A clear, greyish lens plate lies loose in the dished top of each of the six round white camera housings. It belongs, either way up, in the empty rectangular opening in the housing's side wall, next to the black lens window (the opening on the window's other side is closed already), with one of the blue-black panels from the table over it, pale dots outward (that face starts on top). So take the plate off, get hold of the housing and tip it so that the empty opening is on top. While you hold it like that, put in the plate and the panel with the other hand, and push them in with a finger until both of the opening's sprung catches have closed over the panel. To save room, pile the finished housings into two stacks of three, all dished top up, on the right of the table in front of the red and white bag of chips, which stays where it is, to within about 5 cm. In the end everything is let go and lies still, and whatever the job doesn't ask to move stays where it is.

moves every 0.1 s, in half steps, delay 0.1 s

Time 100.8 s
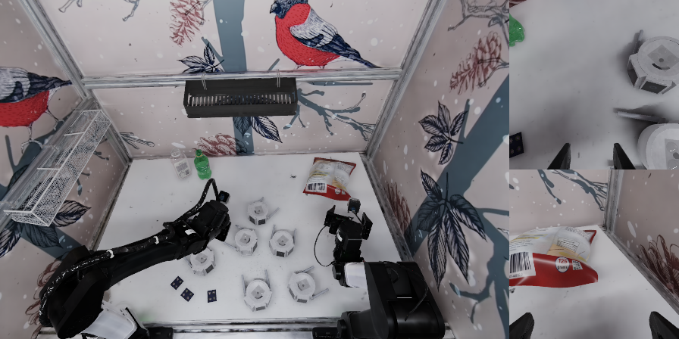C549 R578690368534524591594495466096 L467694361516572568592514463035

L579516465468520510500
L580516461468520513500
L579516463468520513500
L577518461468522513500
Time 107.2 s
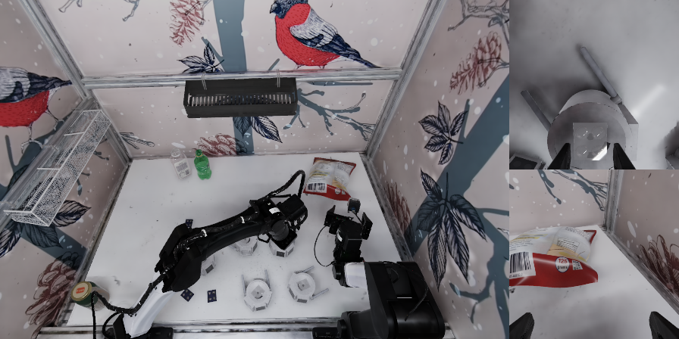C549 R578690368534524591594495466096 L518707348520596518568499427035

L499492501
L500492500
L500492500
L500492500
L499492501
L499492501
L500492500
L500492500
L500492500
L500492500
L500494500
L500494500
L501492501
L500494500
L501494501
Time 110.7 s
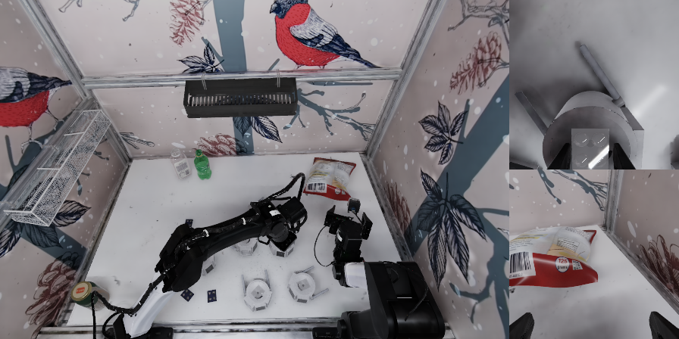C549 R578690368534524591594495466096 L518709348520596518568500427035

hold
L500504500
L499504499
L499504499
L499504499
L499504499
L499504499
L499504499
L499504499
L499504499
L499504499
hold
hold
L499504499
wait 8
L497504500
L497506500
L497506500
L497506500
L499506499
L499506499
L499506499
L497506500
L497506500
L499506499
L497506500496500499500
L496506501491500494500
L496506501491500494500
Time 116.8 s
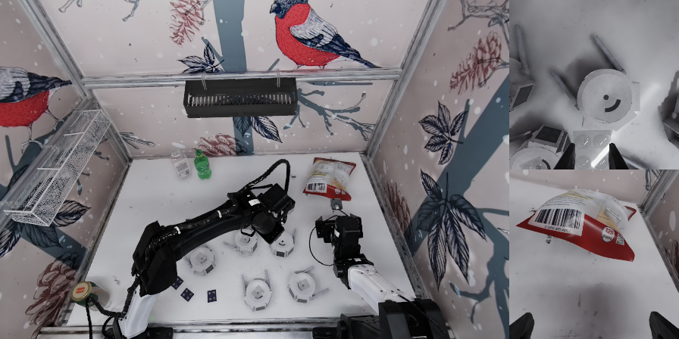C549 R565694363514547587597476498096 L508694348527595517563496423027

R467502490480478489500 L450428485504520496500
R467500490480478489500 L449430483504520496500
R466498492480476489500 L448430482504522499500
R462492490480474489500 L435426478504524499500
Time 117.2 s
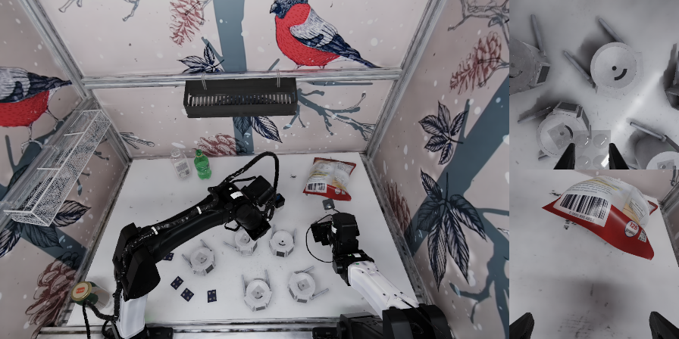C549 R560695362507556583595472511096 L498686346527595514556496417027

R470490493486478492500 L449432483504520496500
R467494490484478490500 L445428482504520496500
R466496489482476490500 L443430481503522497500
R460492489480474489500 L432428475503526500500
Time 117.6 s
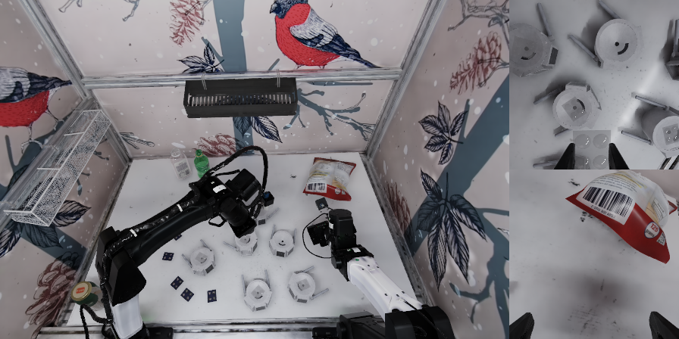C549 R556696361502563578592469523096 L489679345527596512549497413027

R470492493483478492500 L448438479504520499500
R470500490482478490500 L445434476504522499500
R469508486477476489500 L440434475503524497500
R460506483474472489500 L430428474501526499500
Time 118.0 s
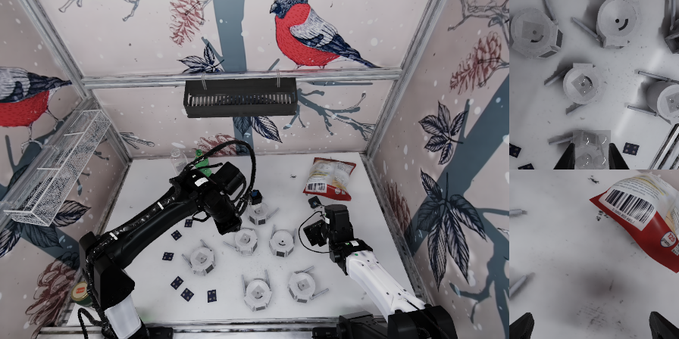C549 R552695360497569572588467534096 L479673343526596509541497409027

R470502488480478492500 L448434479504520496500
R465502485477474489500 L450426479506522494500
R457506481472470486500 L448422479508524494500
R462504485474474489500 L460430481507520493500
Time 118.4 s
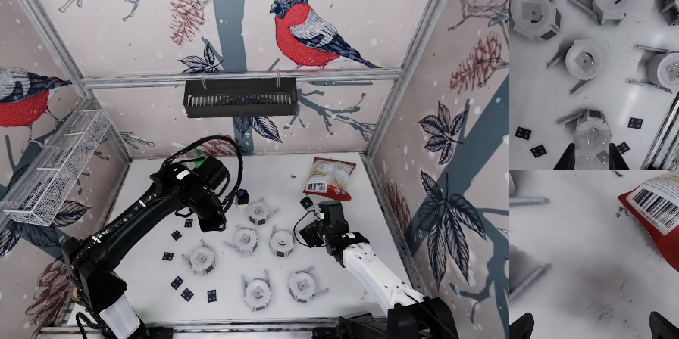C549 R547695358494576564582467547096 L469668342524597505533496406027

R460504481473470487500 L473442485507514493500
R459508473467468485500 L493456484507510493500
R449510469462462482500 L504466487506508491500
R446510469459460482500 L507468490506504491500
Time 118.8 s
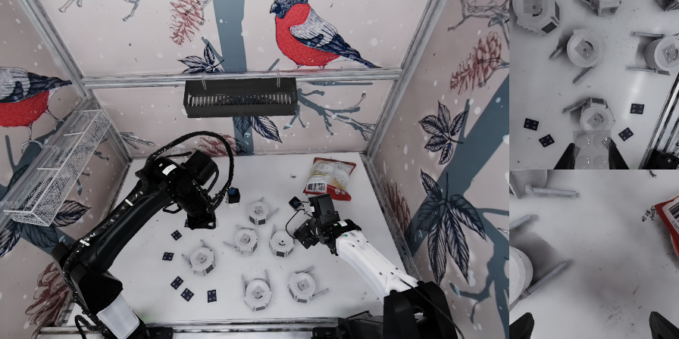C549 R540696357491584553572469562096 L464664341524597504529497404027

R449512464457460481500 L508468491507504490500
R453514459457460481500 L507468493507504490500
R453516457457458481500 L507468493507502493500
R454516455455458481500 L506474494506502494500
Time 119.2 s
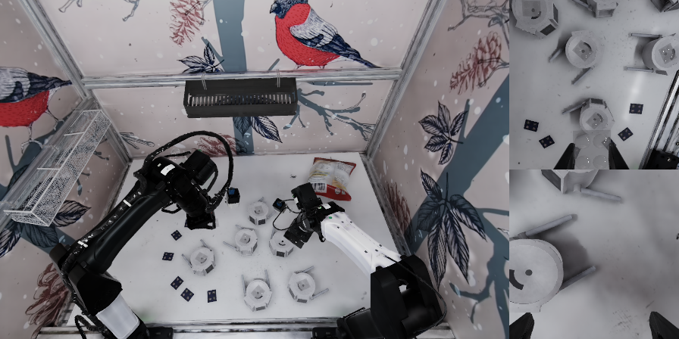C549 R531697356490593536555475579096 L464662341526597504527497404027

R471512461465470485500 L504488496
R476512462467472488500
R480512461469474486500 L500506500
R474512466470474488500 L500506500
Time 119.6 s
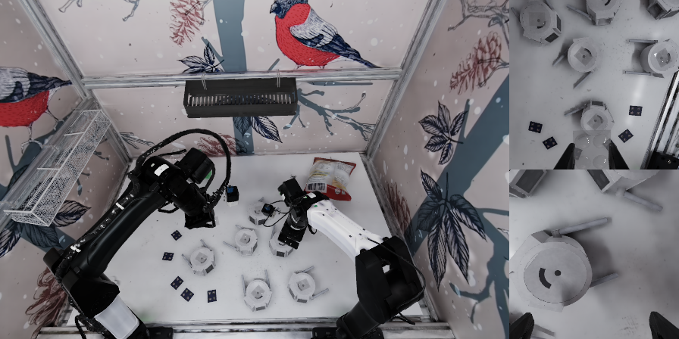C549 R525699353493598521541484590096 L465659340528596507526499404027

R480510469474480492500 L500506500
R488510469476482493500 L501506501
R494510472477484492500 L501506501
R490512476477482492500 L500506503
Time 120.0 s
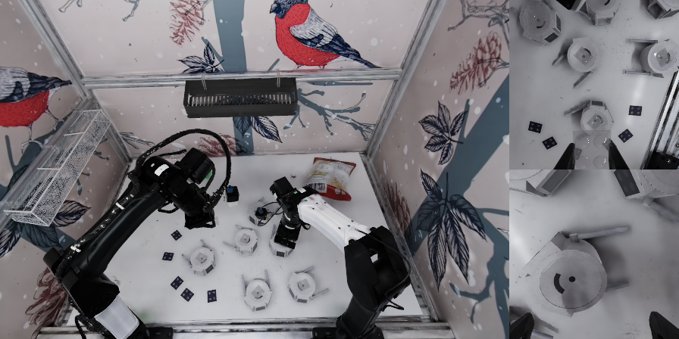C549 R522700352496599512533489594096 L465659340528596507526499404027

R487514473477480492500 L500506503
R488514472477480492500 L499506501
R491510475479484493500 L499506501
R496506476482488496500 L500506503
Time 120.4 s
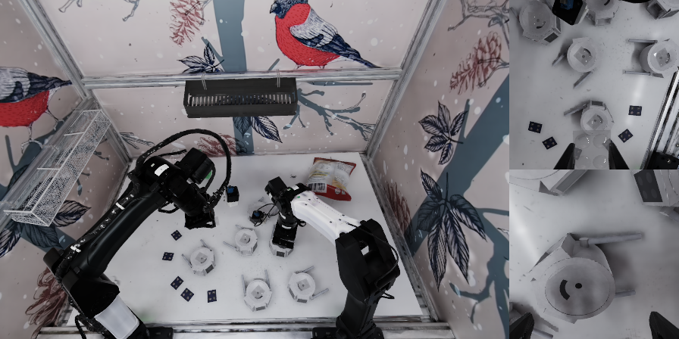C549 R520703351499600506525494597096 L465659340528596507526499403027

R500502477484492496500 L500506503
R500500477486494497500 L499506501
R500500480489496497500 L499504501
R500500480489496497500 L500504503
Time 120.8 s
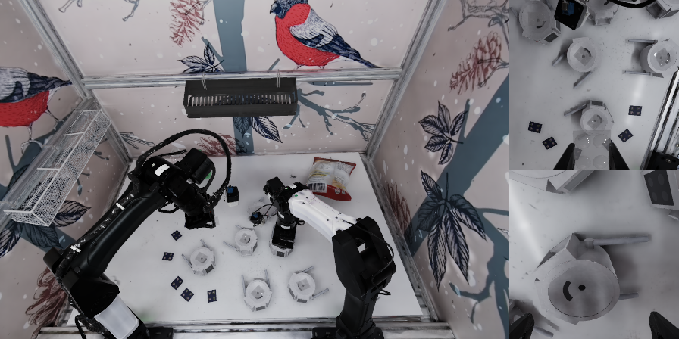C549 R520703350500600503523497597096 L465659340528596506526499403027

R500500483490496499500
R500500486493498499500
R500500492
hold
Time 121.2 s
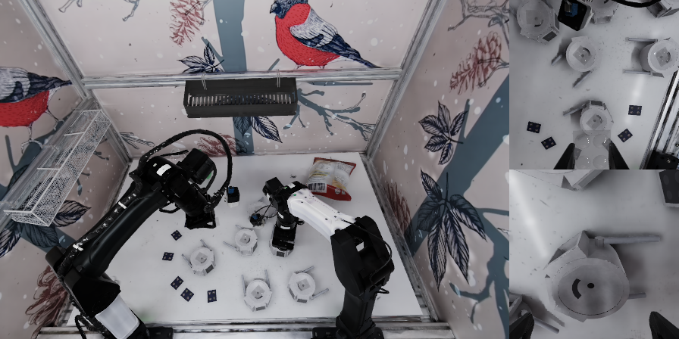C549 R520703348501600499521501598096 L465660340527596506526498404027

hold
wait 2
R493522504
R487540507501500501500
R486542509
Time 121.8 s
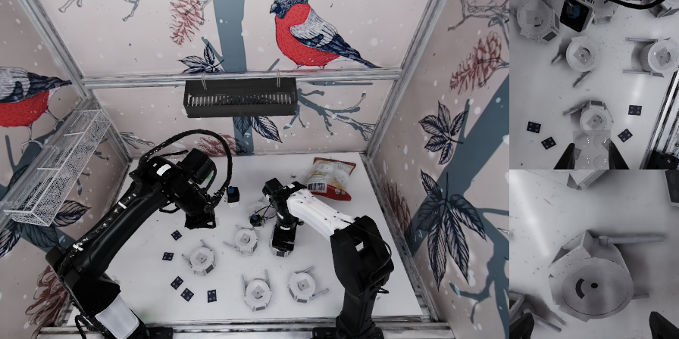C549 R519704348501600498521501598096 L465660340527596506526498404027

R492548503
R497544500
R499542499
R499532501
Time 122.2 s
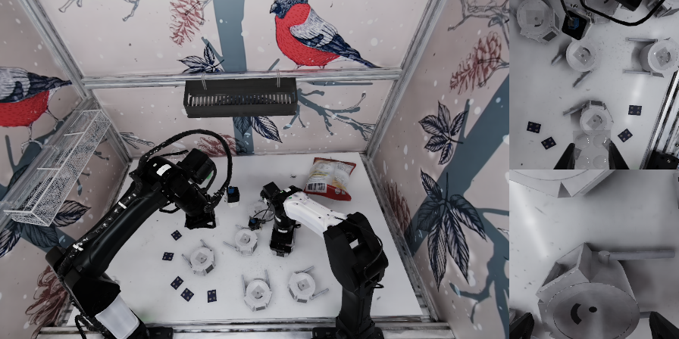C549 R518710348501600498520502598096 L465660340527596506526498404027

R499530501
R500528500
R503530497
R501530496
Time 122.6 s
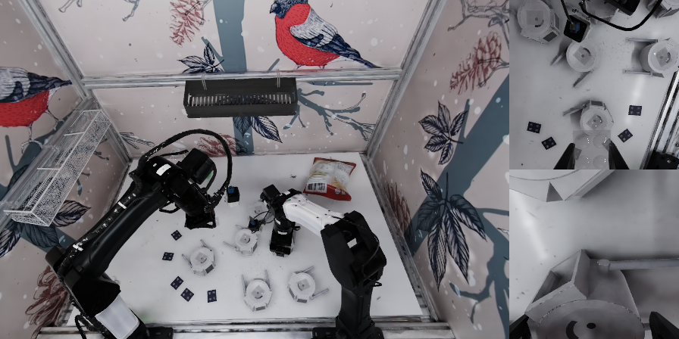C549 R518713349501600499520501598096 L465660340528596506526498404027

R501524499
R503524497
R501524496
R503522494
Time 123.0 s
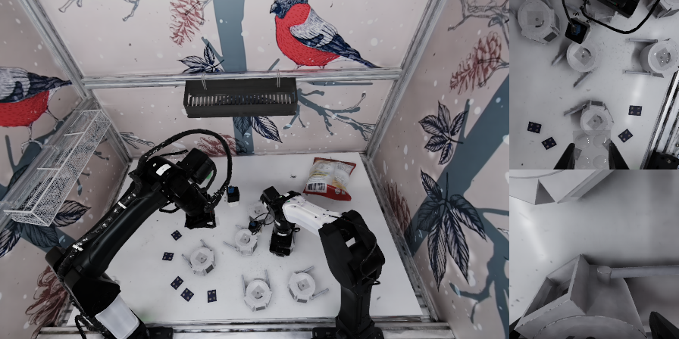C549 R518715349500600499520501598096 L465660340528596506526498404027

R503518494
R503514494
R503512494
R503512494
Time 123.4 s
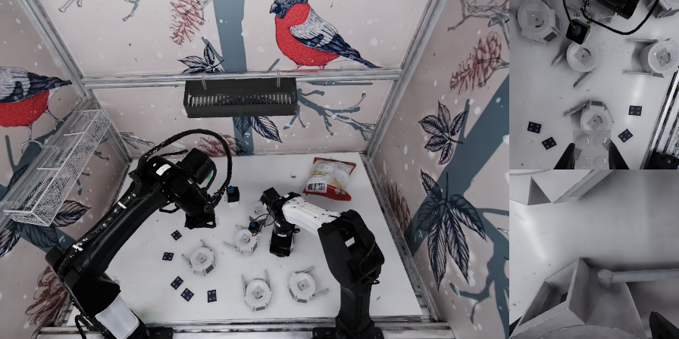C549 R518716349500600499520501598096 L465660340528596506526498404027

R503510494
R503508494
R501504499
hold
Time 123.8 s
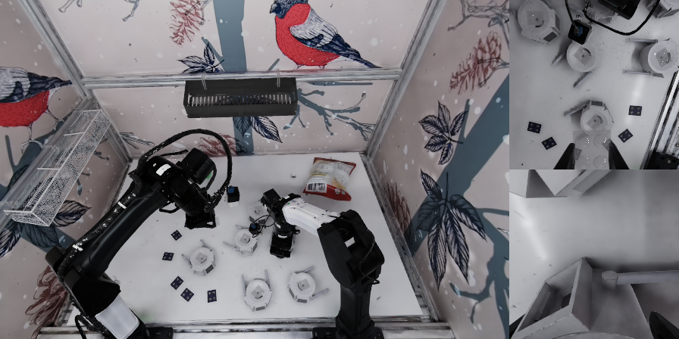C549 R518718348501600499520501598096 L465660340528596506526498404027

hold
hold
hold
R501500499499500499470
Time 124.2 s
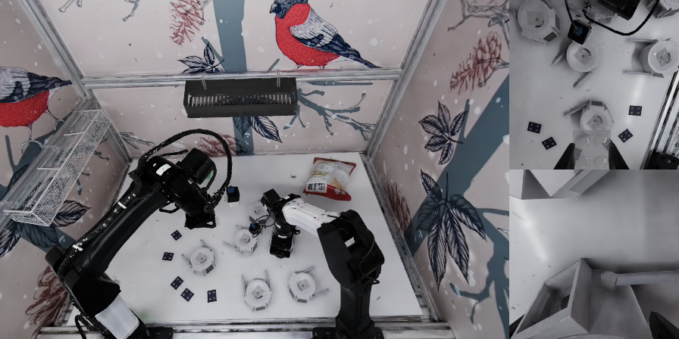C549 R518718348500600499521501598096 L465660340528596506526498404027

R501500499500500500470
R501500499500500500484
R501500499500500500489
R500500500500500500489
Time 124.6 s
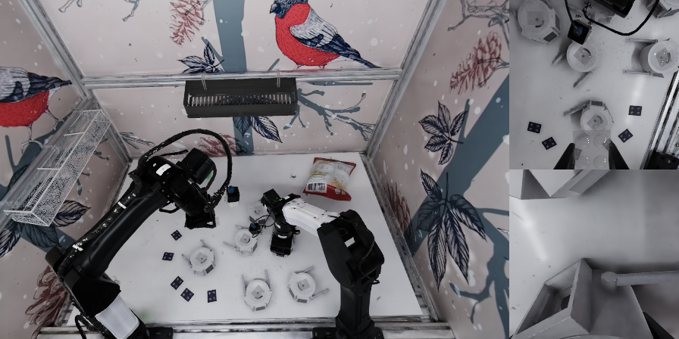C549 R518718348500600499521501598078 L465660340528596506526498404027

R501500499500500500488
R501480499
R503460497499500499490
R500446497503508511490
R496432501509518525490
R490424507516526541490
R489424509517530548490
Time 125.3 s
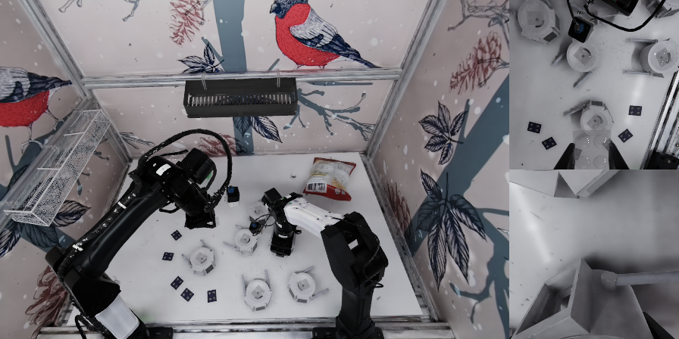C549 R518714346496600499524502597078 L465660340528596506526498404027

R482428510515530551490
R473432513515528554490
R465432513513526555490
R461430514513526558490
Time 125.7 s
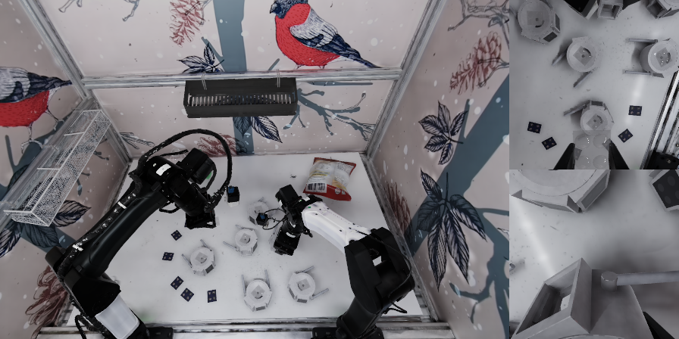C549 R518706345478597504536505593078 L465660340528596506526498404027

R455426514513524561490
R452424515512522562490
R448422516509518565490
R444420517509516565490
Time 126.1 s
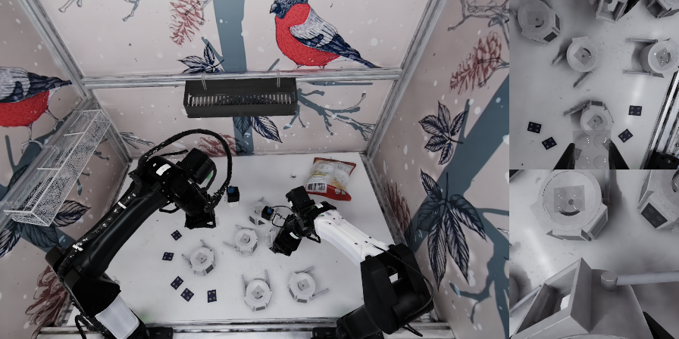C549 R513699344453588511547515587078 L465660340528596506526498404027

R439422516509512568490
R438420512509508568490
R432418512508504569490
R431414513508502569490
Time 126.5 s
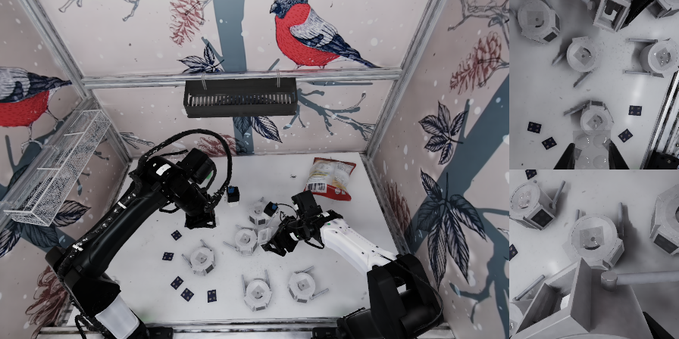C549 R506694343432573513548530583078 L465660340528596506526498404027

R427414512509496571490
R424414509509492571490
R422414508509486571490
R418418503508480569490
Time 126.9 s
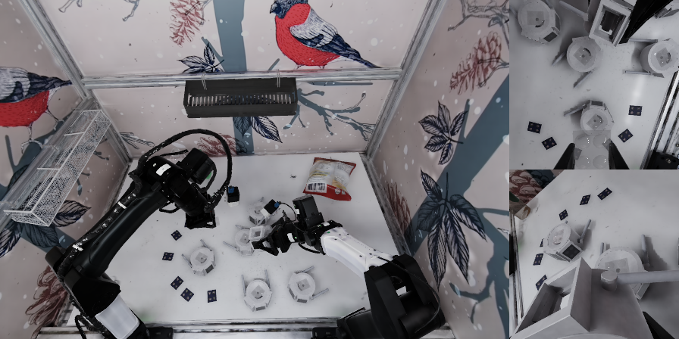C549 R498690342415551512539546580078 L465660340528596506526498404027

R417428499506474565490
R415432495506470562490
R415436492509464559490
R418440489510460558490
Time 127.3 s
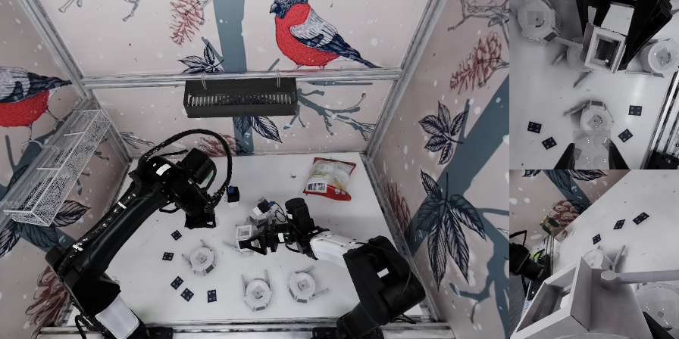C549 R486688341404528500517560578078 L465660340528596506526498404027

R431458488512456551490
R439476488510454544490
R462478490512466531490 L520508500
R482476490510480518490 L537512500
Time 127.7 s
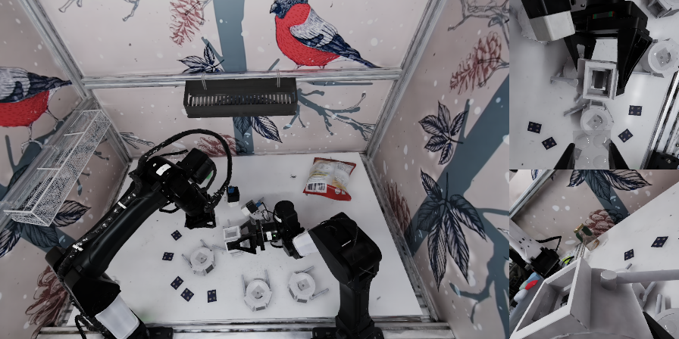C549 R475688340402506480488561578078 L465660340528596506526498404027

R493474490507490510490 L548516502501502499500
R494476494507494507490 L544516507
R496476501511498508490 L534524511
R497478506511500508490 L526526511
